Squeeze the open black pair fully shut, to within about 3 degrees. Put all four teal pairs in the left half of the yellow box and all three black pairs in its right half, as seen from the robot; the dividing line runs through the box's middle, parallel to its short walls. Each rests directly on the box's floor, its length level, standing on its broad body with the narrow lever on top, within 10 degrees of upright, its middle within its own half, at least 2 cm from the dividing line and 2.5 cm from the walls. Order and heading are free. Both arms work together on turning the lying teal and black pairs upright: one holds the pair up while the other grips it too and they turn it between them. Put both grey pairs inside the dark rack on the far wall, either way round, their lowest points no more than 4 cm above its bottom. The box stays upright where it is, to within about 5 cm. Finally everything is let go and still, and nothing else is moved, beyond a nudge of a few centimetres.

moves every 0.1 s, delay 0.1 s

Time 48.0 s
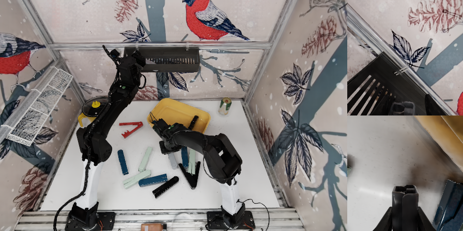C549 R498705365492597524596501527029 L454611446489490599566425500044

R501434512518513522490 L495487464498501502500
R501437514518513522490 L496482456498501502500
R501443514517512520490 L496485451495502502517
R500446515516511519490 L496488449492502502517
R500449514515510517490 L494496450489502502509
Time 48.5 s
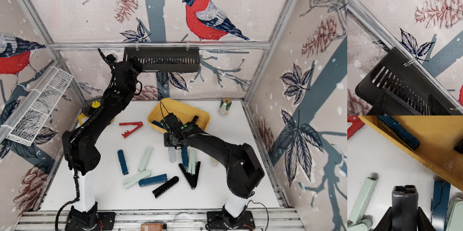C549 R499687368477588542597518514029 L452614434491498600569427505057

R501450514515509517490 L493507453486502503500
R502449514515509517490 L492517455484502504500
R503447514516509517490 L493524456482503504500
R503445515517509517490 L494527456481503504500
R503445515517509517490 L494527455481503504500
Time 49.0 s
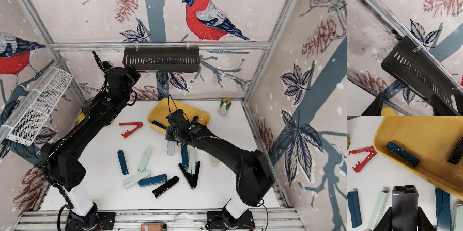C549 R501677373471578555595532505029 L450619419493514599571431515061

R503445515517509517490 L494527454481504504500
R504445515517509518490 L494529454481504504500
R505444515517509518490 L494530455481504504500
R505443515517509518490 L494531455481504504500
R505441515518509518490 L494532455481504504500
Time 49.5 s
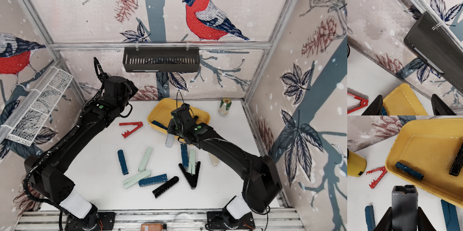C549 R502667378467566568589545500029 L448630404496535594575439526061

R505441515518509518490 L493533455481504504500
R507441515518509518490 L493532454481504504500
R508441515519510518490 L493533454481504504500
R508440514519510518490 L493533454481504504500
R508439514519509518490 L492533454480503504500
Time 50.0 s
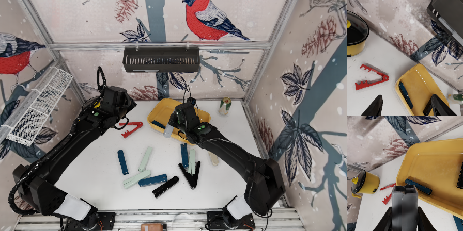C549 R504657384467552579581558496029 L447643390498554584579449535061

R509438514519509519490 L491533454480503504500
R510436515519509519490 L491534454480503504500
R509435514520509519490 L491535453480503504500
R509435514520509519490 L491534453480504504500
R509435515520509519490 L491534454481504504500
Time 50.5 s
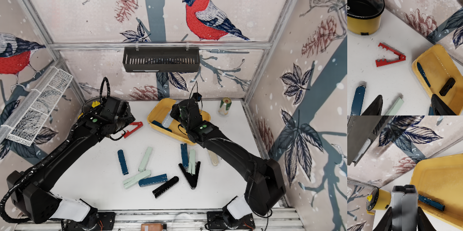C549 R506647391470536588571570496029 L445657377498572570582461542061

R509436516520510519490 L490534454481503504500
R509437517520510519490 L491534454481503504500
R508436518520510518490 L491533455481503504500
R509435517520509519490 L490533455481503504500
R510434517520509519490 L490533455480503504500
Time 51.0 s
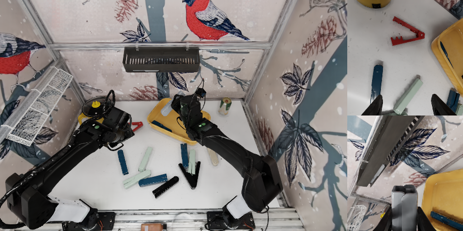C549 R508638398476520595560580498029 L443671364497585553585475545061

R511435516520509519490 L490533456480503504500
R511437516520509518490 L491533456480503504500
R511438517520509519490 L490535457480503504500
R511438517520510519490 L490536458480503504500
R511440515520509518490 L491533462481503504500
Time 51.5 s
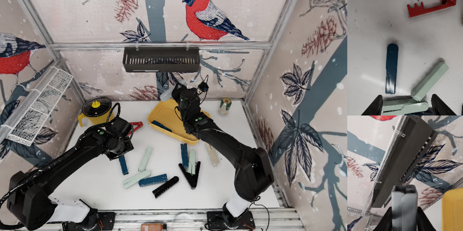C549 R510628408486504599546589503029 L441686351495594533588488546061

R513439519521510520490 L491535468483503504500
R514438522522511521490 L491537475484503504500
R513445514519509518490 L492527481488502504500
R512450512519508517490 L495513488492502502500
R511454510518508516490 L496501492496501501500
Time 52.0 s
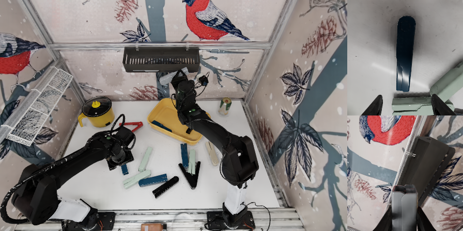C549 R512619420500488599532594512029 L440699343493598517589499545061

R510453513518508516490 L495499492497501501500
R509459507515506512490 L494499491496501502500
R509464503513504510490 L493499491496501502500
R508465501512503509490 L493499491496500502500
R507465501512502509490 L494499492497500502500
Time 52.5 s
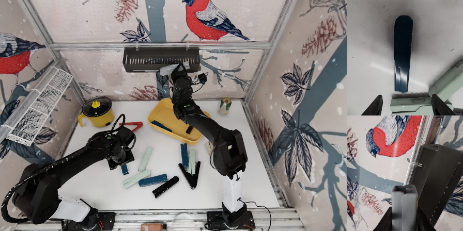C549 R513615427511478597523596519028 L440699343494598517589498545061

R505468501511502507490 L496499494
R505471500510501506490 L498498497
R504471500509501506490 L499498499
R504471500509501506490
R504471499509501506490
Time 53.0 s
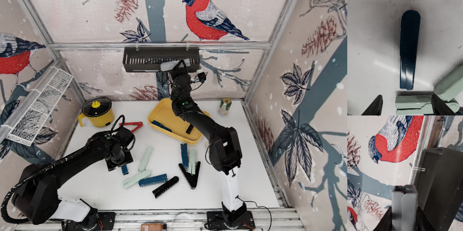C549 R514613431516474595518596523028 L439699341492599514589501545061

R504473496508500504490
R504474493507500504490
R504474492507500503490
R503473491507499503490
R502473491507499503490
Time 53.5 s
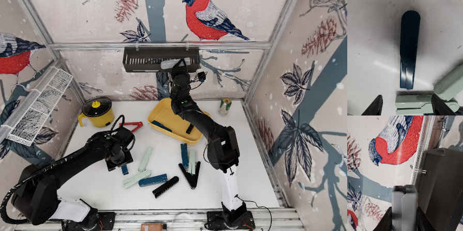C549 R514613433518473595517596524028 L439699341492599514589501545061

R502476492506499502490
R501482494505499501490
R500488495503499501490
R500492496
R499494497
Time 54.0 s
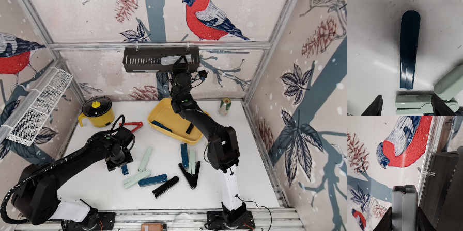C549 R515608432519469593514595529028 L439699341492599514589501545061

R500494497
R500494497
R500495498
R501495497
R501495497
R501496498
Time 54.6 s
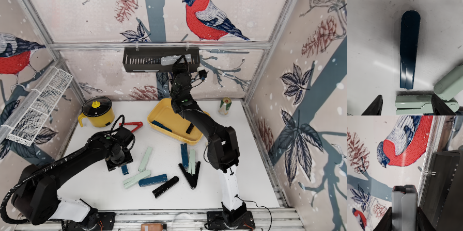C549 R515608432518468593514595529028 L439699341492599514589501545061

R501496498
hold
hold
hold
hold
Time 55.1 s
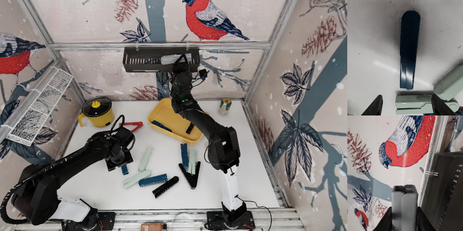C549 R515606431518468593514594530028 L439699341492599514589501545061

R498501510 L500510500500502500500
R497502520 L500520500500503500500
R493505533499501496490 L499530499500505500500
R488524549495502491490 L498536499499505500500
R485544552489504482490 L500535501500506500500
R483553547485506475490 L501534503500506500500
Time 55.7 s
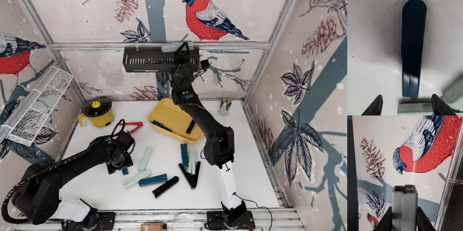C549 R516594435520459589512591539028 L438707340492599514591502542061

R484549536484507472490 L502529504501505499500
R487537527487508471490 L502524504501504499500
R490530522490509471490 L501516503500503499500
R492531521490509471490 L501511502
R492536523489510470490 L501508500499502499480
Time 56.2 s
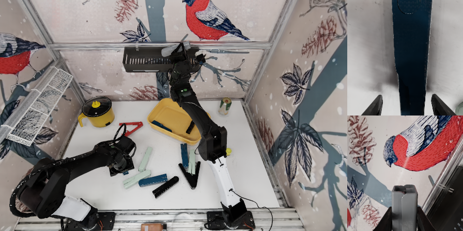C549 R514598442517462591544586528028 L438714341493599516593501537061

R492539523488510470490 L500508498498501500480
R492538521489510470490 L499508497498501500481
R492538520489509470490 L499508496498501500491
R492536518490509470490 L499506496498501500487
R492537518489509470490 L500504497498500500492
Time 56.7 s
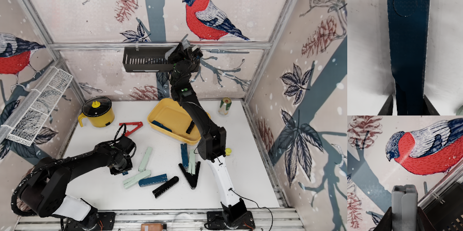C549 R514599443516462591569570517028 L438716341493599516593501536031

R493535517491507478490 L501502498499500499480
R494530514493505486490 L501502498499500499480
R492528513494502492517 L501493499499500499481
R489527512495501495517 L501484498
R488526512495500496514 L501471499
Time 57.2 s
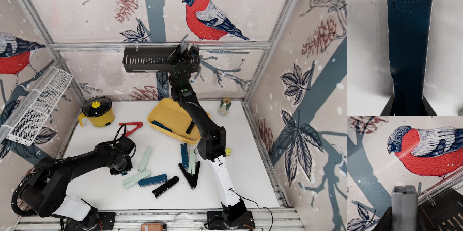C549 R513601444514464592582556510037 L438716341493599515593501536028

R487525512495500497500 L501458501
R494531515494501497500 L502459503503508499490
R499538517492501496500 L500467502504516498490
R502542517491501496500 L498478498503522499490
R506533512493501497500 L498481499503526499490
